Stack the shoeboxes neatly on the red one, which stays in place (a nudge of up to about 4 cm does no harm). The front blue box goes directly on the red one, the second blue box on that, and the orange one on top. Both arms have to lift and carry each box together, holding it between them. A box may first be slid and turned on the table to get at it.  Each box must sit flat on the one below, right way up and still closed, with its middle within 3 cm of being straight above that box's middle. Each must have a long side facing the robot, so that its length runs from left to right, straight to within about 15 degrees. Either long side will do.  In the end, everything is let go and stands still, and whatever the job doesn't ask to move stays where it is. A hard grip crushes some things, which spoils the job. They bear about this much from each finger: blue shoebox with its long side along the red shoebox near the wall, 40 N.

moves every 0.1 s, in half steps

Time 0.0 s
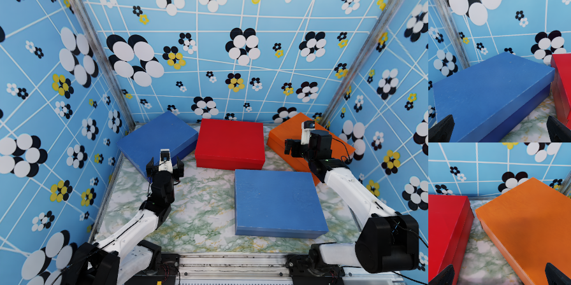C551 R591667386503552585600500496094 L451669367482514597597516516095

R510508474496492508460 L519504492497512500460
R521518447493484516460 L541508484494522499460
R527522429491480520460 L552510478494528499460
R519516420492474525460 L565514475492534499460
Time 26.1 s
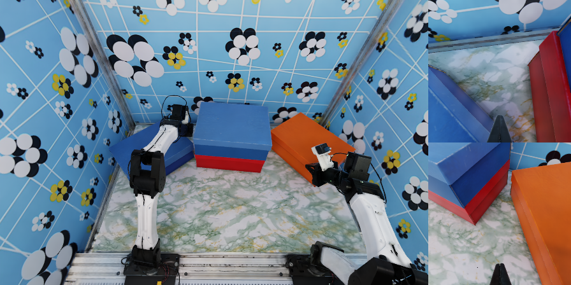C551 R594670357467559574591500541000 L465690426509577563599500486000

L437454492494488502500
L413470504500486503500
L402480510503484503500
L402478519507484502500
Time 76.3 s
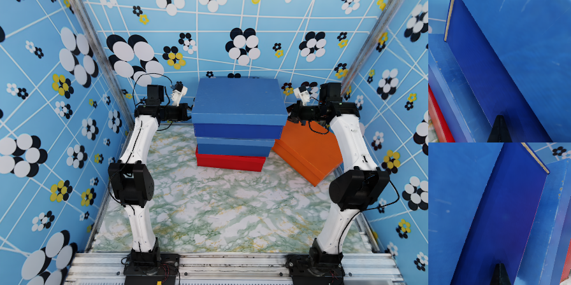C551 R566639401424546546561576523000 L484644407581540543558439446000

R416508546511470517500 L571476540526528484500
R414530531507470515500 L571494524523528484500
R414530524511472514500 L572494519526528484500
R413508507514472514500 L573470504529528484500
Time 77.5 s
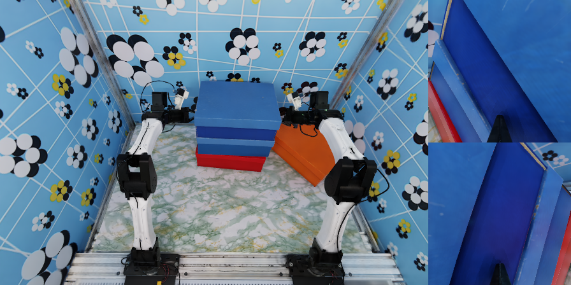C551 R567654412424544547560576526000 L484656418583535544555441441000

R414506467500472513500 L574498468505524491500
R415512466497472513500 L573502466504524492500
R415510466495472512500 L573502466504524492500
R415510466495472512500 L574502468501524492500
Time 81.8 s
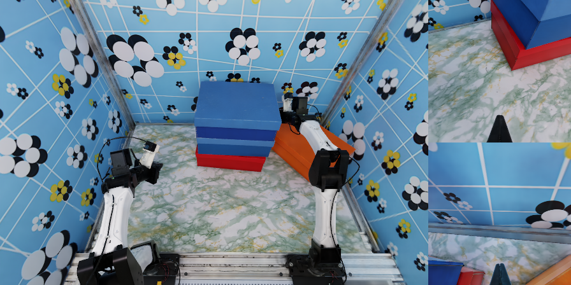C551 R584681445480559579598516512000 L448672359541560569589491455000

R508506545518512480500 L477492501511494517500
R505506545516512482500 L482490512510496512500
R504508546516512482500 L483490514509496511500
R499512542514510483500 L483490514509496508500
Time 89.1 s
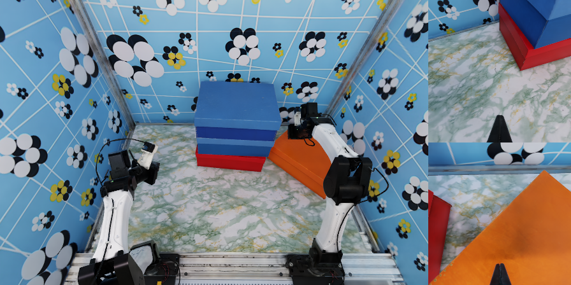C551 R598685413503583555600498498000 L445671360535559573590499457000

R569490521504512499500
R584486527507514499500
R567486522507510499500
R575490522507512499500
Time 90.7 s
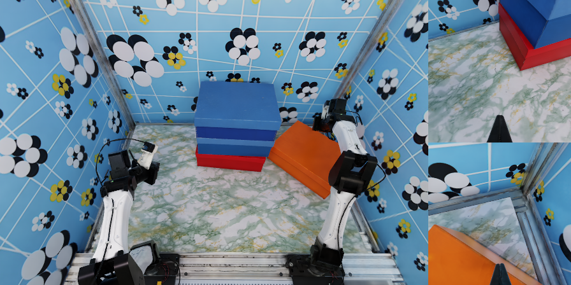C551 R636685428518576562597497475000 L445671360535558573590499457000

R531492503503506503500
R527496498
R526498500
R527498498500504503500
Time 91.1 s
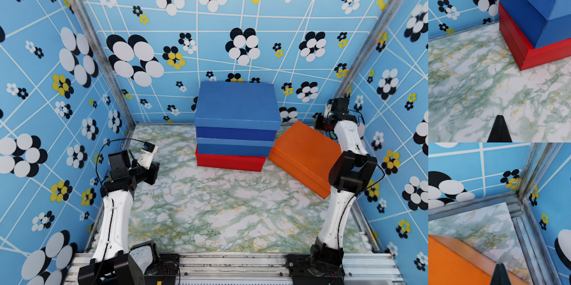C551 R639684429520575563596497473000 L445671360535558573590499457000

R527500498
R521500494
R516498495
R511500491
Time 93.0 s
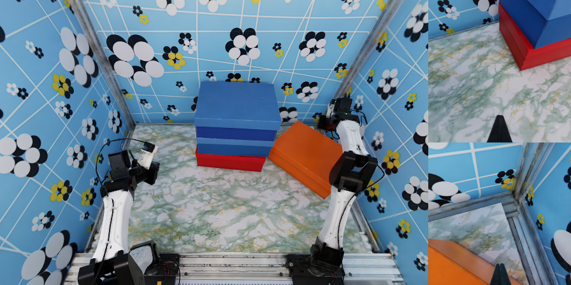C551 R642684429520575563596498472000 L445671360535558573590499457000

R503498497
R502500496
R502500496
R502500496
R502500496
R502500496
R502500496
R473500499498496501500
R443500503498492501500
R417500506498486501500
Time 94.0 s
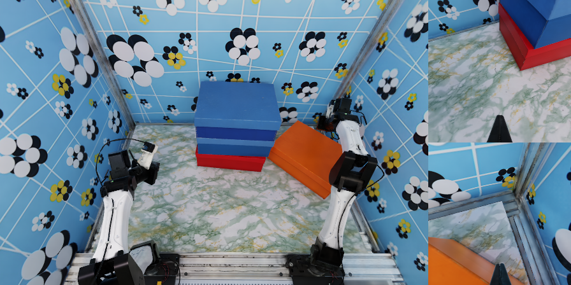C551 R642685429519576562596498472000 L445671360535558573590499457000

R423494506501488502500
R414474511507486499500
R412458513512486498500
R406450512512486498500
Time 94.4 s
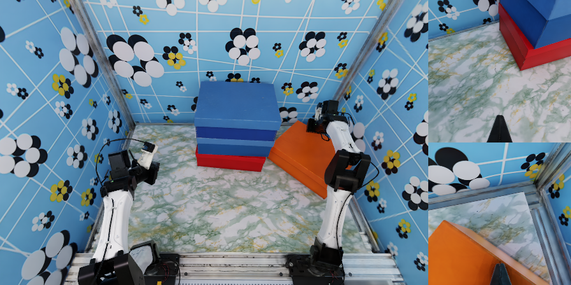C551 R628691430513579560598498480000 L445671360535558573590499457000

R422448512512488498500
R419452512512488498500
R420452509512488498500
R411452508512488498500
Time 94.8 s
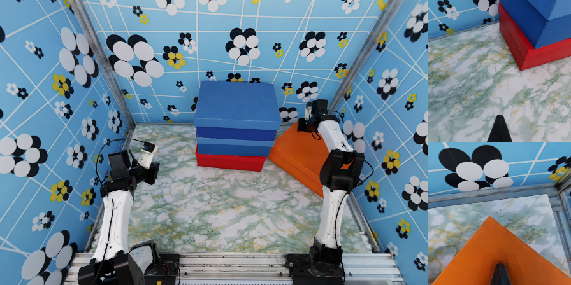C551 R616691431509579561599499488000 L445671360535558573590499457000

R427450508513490500500
R422450509513490500500
R422450509513490500500
R412450510510488500500
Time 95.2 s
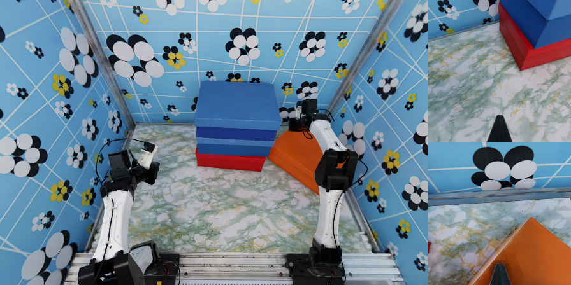C551 R604691433504579561600499494000 L445671360535558573590499457000

R427450508512490498500
R422458509510488500500
R424474508506490501500
R432478509506490501500
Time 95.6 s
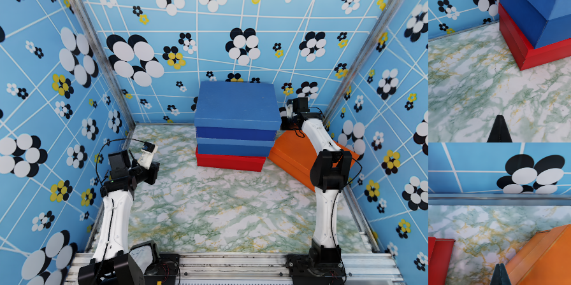C551 R593688434499577563600500502000 L445671360535558573590499457000

R442510508497492500500
R457556504489494499500
R477592501480498498500
R489610493475500497500
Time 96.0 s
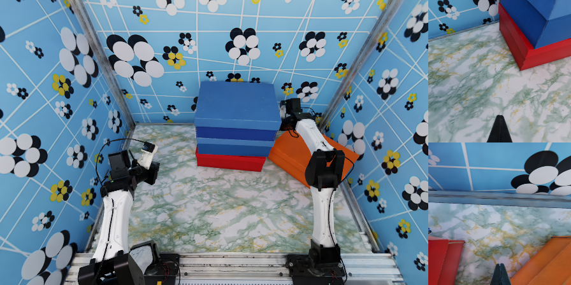C551 R587695435497580560600500505000 L445671360535558573590499457000

R492574494480500498500
R497544484486500499500
R505550465483502498500
R506550438477500498500
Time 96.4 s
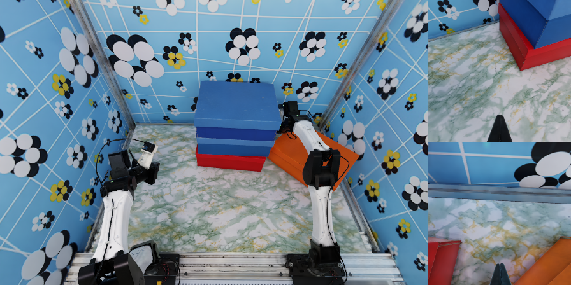C551 R587699436497581559600500505000 L445671360535558573590499457000

R507550411471500496500
R503550384461500496500
R501552365455500496500
R503552355451500494500
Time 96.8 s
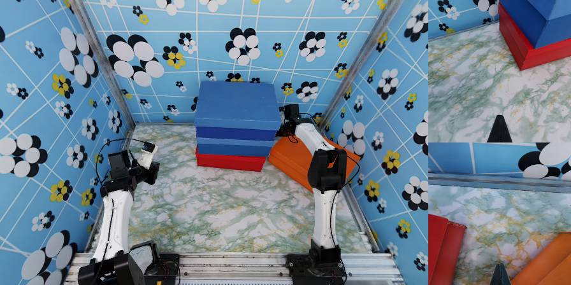C551 R585698428495582557600501508000 L445671360535558573590499457000

R508552349448502493500
R512554356448502493500
R512556363448504493500
R506544387452504492500
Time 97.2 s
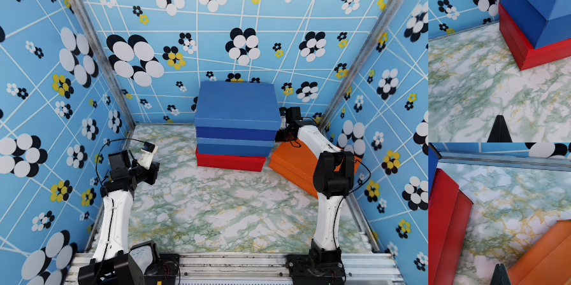C551 R584697418494586551600502509000 L445671360535558573590499457000

R500532405454504491500
R500498418458504490500
R506464428462506492500
R519440448472508492500
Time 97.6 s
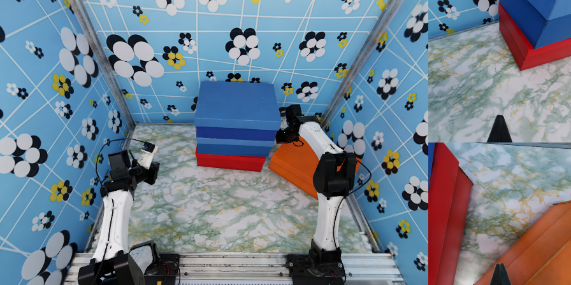C551 R584692411496591540600501508000 L445671360535558573590499457000

R526428468485508494500
R552452481492512494500
R572482490496514495500
R586504497496516495500
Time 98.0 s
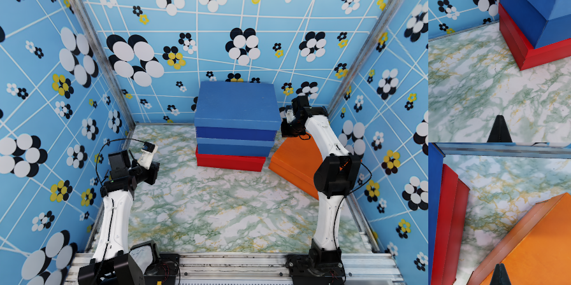C551 R588683411498591540600500505000 L445671360535558573590499457000

R590506506503516495500
R585506516506516495500
R583506522511514494500
R558506520509510495500
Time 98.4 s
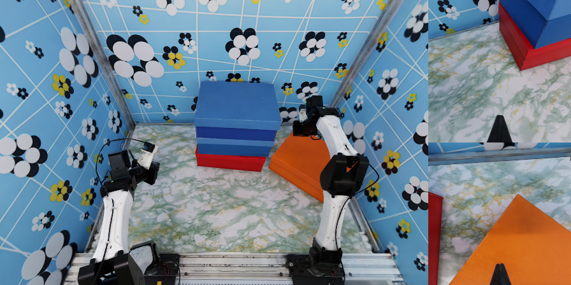C551 R605682413503590543600500493000 L445671360535558573590499457000

R563508523511510494500
R570510525511510494500
R582514528513512494500
R565514522509510495500
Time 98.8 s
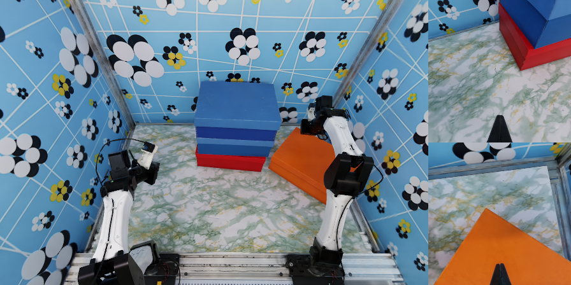C551 R616683416507587548599499486000 L445671360535558573590499457000

R569510524512510495500
R570506528512510495500
R575504532513512494500
R560500529513510494500
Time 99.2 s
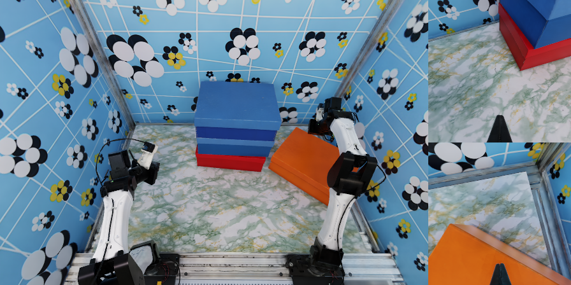C551 R627685418512585551598499479000 L445671360535558573590499457000

R556494527513510494500
R547488526515508496500
R543488527515506496500
R537492524512506495500
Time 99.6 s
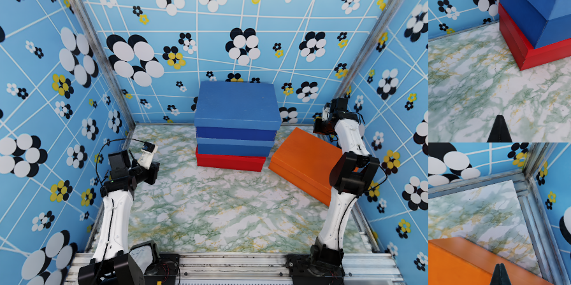C551 R634685421515583554597499475000 L445671360535558573590499457000

R535492521510506497500
R528490518509504498500
R522490518509504498500
R520490515509502498500
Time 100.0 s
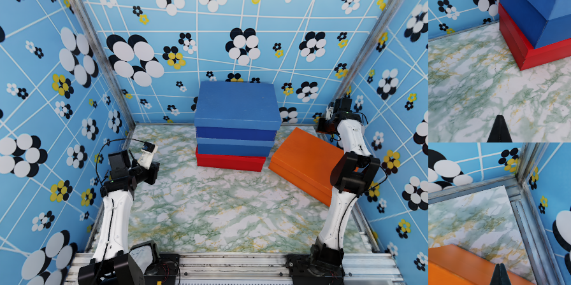C551 R638685422517582555596499473000 L445671360535558573590499457000

R520494515507502496500
R520494515507502496500
R515494516506502498500
R510494512506502498500
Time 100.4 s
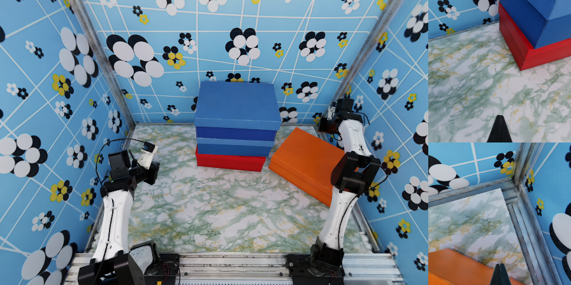C551 R641685423518581556596499471000 L445671360535558573590499457000

R506492511
R504494507
R504494507
R502494506
R504494507
R504494507
R502494506
R502494506
R502494506
R502494506
R502494506
R502494506
R502494506
R502494506
R502494506
R502494506
R502496506
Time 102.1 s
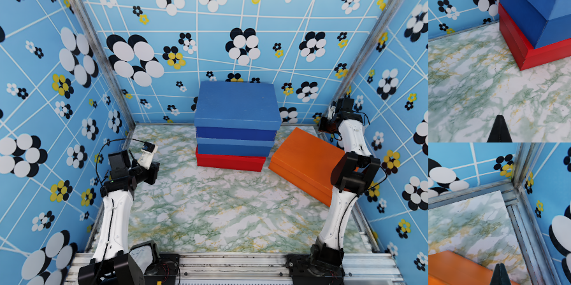C551 R641685424518580557596499471000 L445671360535558573590499457000

R501496504
R501496504
R501496504
R501496504
R503496503
R503496503
R501496504
R501508533509498498500
R500518560516496495500
R501520561516496495500
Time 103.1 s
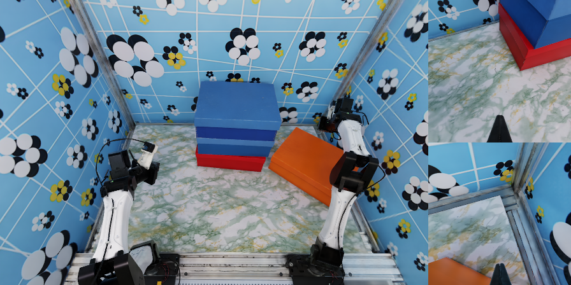C551 R642686427519578560596499471000 L445671360535558573590499457000

R498544545509498498500
R495556532503498500500
R495538525
R490550516498498501500
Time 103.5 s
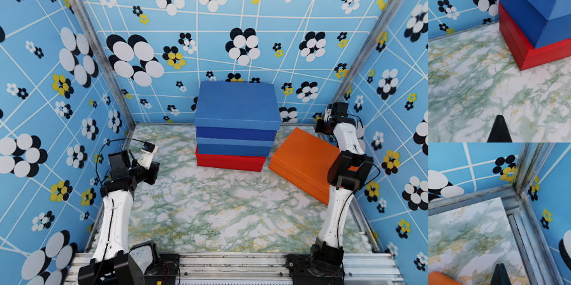C551 R644694431519578560596499471000 L445671360535558573590499457000

R485564507494498502500
R474562493494498502500
R464560481493496504500
R447536466491496502500
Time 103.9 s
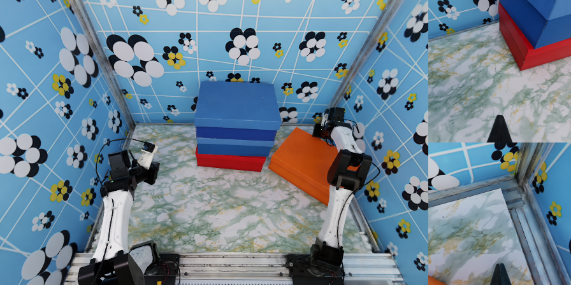C551 R643701430519578559596499471000 L445671360535558573590499457000

R431520453488492502500
R413526434478490505500
R402528425472488507500
R400526419471486508500
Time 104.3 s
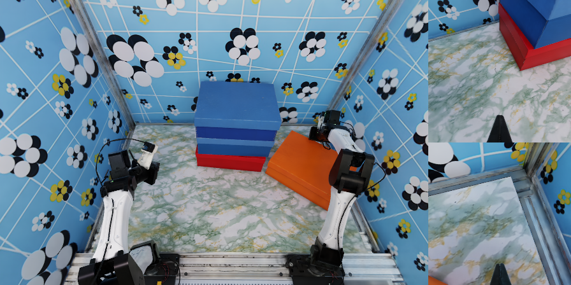C551 R637702425517579558596498473000 L445671360535558573590499457000

R401524413468486508500
R404522405466486509500
R407516403467486507500
R414512398467486507500
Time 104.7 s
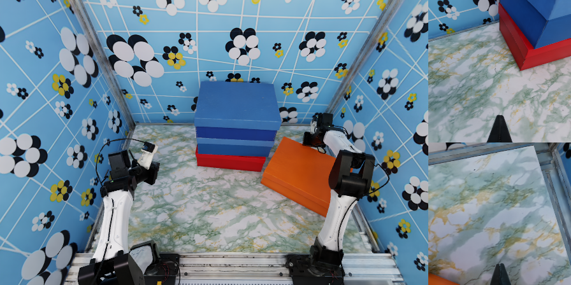C551 R624704414512586549598498480000 L445671360535558573590499457000

R417508395469486507500
R422502396471486506500
R425498396475486505500
R428494399477486503500
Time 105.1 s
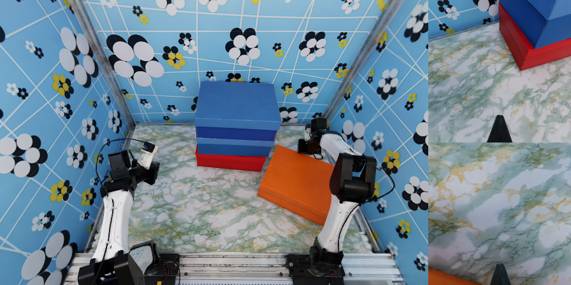C551 R614706401507592539599499485000 L445671360535558573590499457000

R429490401481486502500
R435488401484486503500
R439486400486486501500
R442486400488486502500
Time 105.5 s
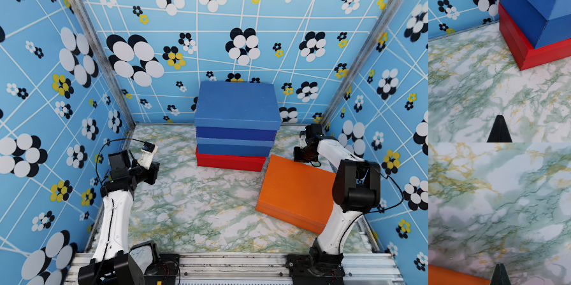C551 R605705389504594534600499491000 L445671360535558573590499457000

R445486401488486502500
R455488420490488500500
R464492437490490500500
R477480462490492500500
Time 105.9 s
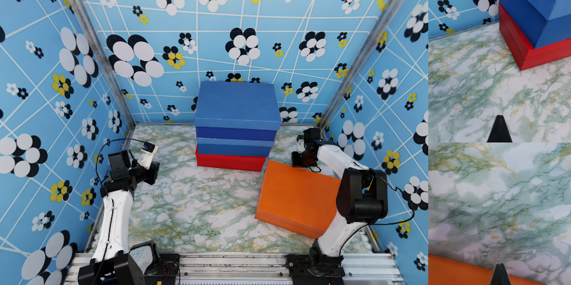C551 R600703381503594533600499495000 L445671360535558573590499457000

R485464476490494500500
R486428480490494500500
R489396486493496501500
R503392472494496499500
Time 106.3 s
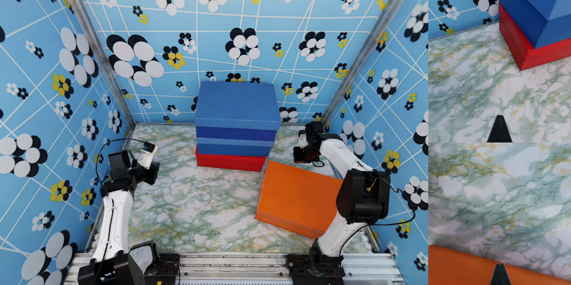C551 R600695382502595532600499496000 L445671360535558573590499457000

R518408449492496496500
R540444423488498495500
R560462415488500495500
R569474417492500494500
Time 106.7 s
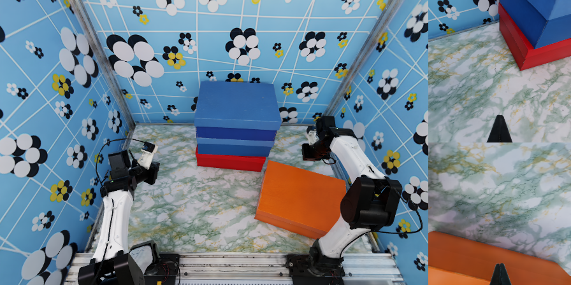C551 R607684376505595530600497495000 L445671360535558573590499457000

R565488416491498492500
R561496417489496493500
R559494421491494492500
R540494439493494495500
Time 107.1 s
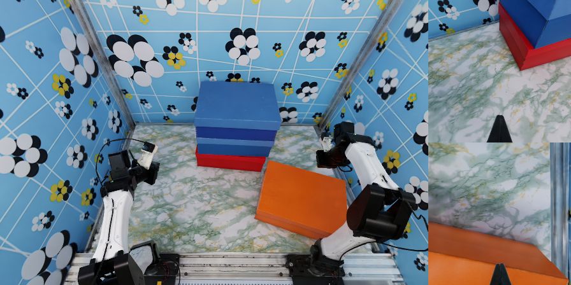C551 R619683366508596527599494492000 L445671360535558573590499457000

R540494439495494494500
R543494436495494494500
R554496427494494492500
R543492442495496494500
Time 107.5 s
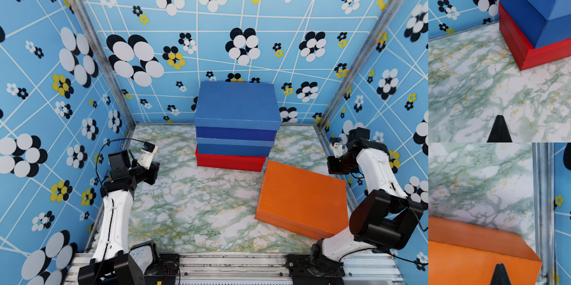C551 R628683358512596526599490491000 L445671360535558573590499457000

R538492443493494495500
R540496439493494495500
R550498428493494495500
R537496438495496497500
